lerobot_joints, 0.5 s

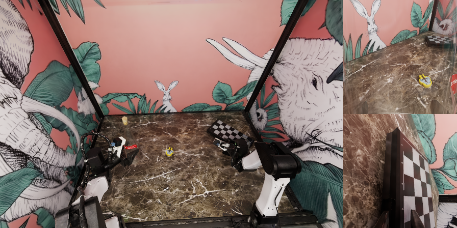R joints 0 113 33 55 -5 -66, 443 -296 33, 90 7 -42, 41 -42 81, 27. L joints 19 73 27 25 59 18, 337 265 182, 73 -66 -19, -67 -74 2, 73. Camera -83 79 850, 70 -4 -72, -5 -100 0
{"right_j1.pos": -0.3, "right_j2.pos": 113.2, "right_j3.pos": 33.4, "right_j4.pos": 55.4, "right_j5.pos": -5.4, "right_j6.pos": -65.6, "right_grip.pos": 28, "left_j1.pos": 19.1, "left_j2.pos": 73.4, "left_j3.pos": 27.1, "left_j4.pos": 24.6, "left_j5.pos": 58.6, "left_j6.pos": 18.3, "left_grip.pos": 75}

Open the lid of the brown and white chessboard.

{"right_j1.pos": -0.2, "right_j2.pos": 113.4, "right_j3.pos": 33.3, "right_j4.pos": 56.0, "right_j5.pos": -5.2, "right_j6.pos": -66.0, "right_grip.pos": 22, "left_j1.pos": 19.1, "left_j2.pos": 73.4, "left_j3.pos": 27.1, "left_j4.pos": 24.6, "left_j5.pos": 58.6, "left_j6.pos": 18.3, "left_grip.pos": 33}
